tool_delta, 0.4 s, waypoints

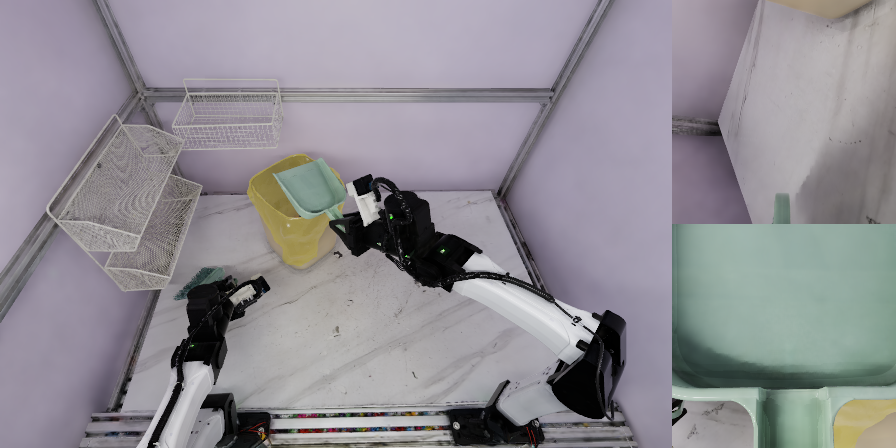R 15 560 464, -72 35 59, 68 25 69, 24. L -253 751 426, -4 43 90, 39 84 -38, 8. Camera 893, 1 77 63, 100 -1 0

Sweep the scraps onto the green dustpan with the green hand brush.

R461504471495503498476 L500500500500500500492
